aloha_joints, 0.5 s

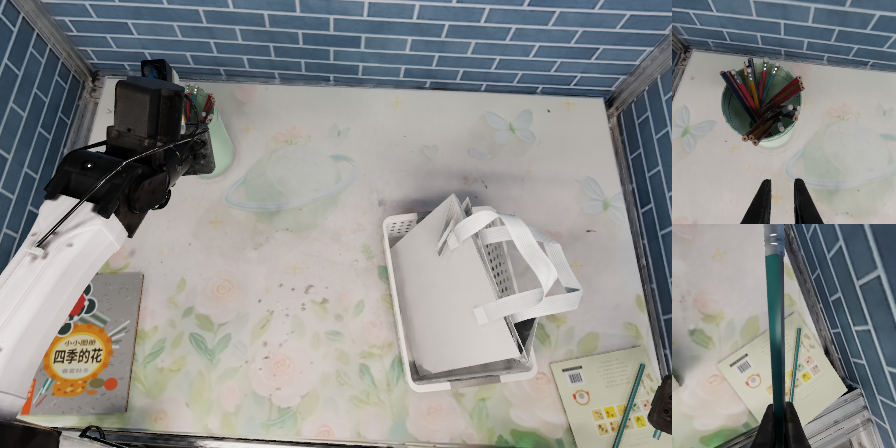R joints -46 55 52 -62 -4 -29, 160 -462 176, 35 -27 -90, -34 -93 15, 5. L joints -12 102 91 -37 -14 -16, 481 239 223, 68 10 -73, 15 -99 1, 16. Camera 147 -1 796, 34 1 -94, 6 -100 1
[-0.208, 1.788, 1.594, -0.653, -0.243, -0.281, 0.18, -0.809, 0.969, 0.916, -1.077, -0.071, -0.498, 0.06]

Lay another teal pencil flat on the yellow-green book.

[-0.208, 1.788, 1.594, -0.653, -0.243, -0.281, 0.17, -0.957, 1.089, 0.801, -1.035, -0.094, -0.547, 0.00]
